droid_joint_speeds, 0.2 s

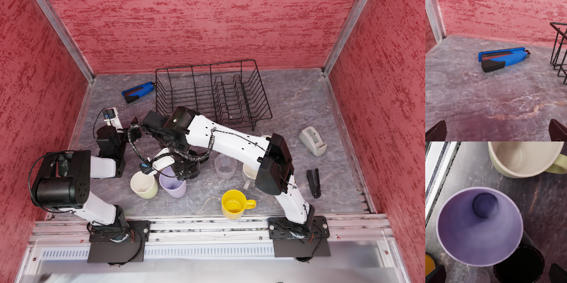R joints 64 120 119 -80 -8 -55, 173 95 164, -4 19 -98, 88 48 6, 94. L joints 2 90 21 52 -3 -6, 391 325 103, 95 8 -30, 11 -99 8, 94. Camera -159 -29 889, 50 1 -87, -2 -100 -2

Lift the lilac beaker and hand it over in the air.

[-0.01, 0.00, 0.01, 0.00, -0.01, 0.00, 0.00, 0.00, 0.00, 0.00, 0.00, 0.00, 0.00, 0.00]
